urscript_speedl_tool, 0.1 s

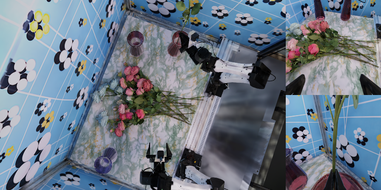R 217 959 406, -54 2 84, 84 11 54, 2. L 86 991 -222, 1 47 88, 100 0 -1, 92. Camera 1210, 0 100 6, 100 0 0

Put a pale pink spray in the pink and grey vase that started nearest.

speedl(in_tool([0.000, 0.000, 0.000, 0.00, 0.00, 0.00]), a=5) # right
rq_move(155) # right
speedl(in_tool([0.000, 0.000, 0.000, 0.00, 0.00, 0.00]), a=5) # left
rq_move(1) # left
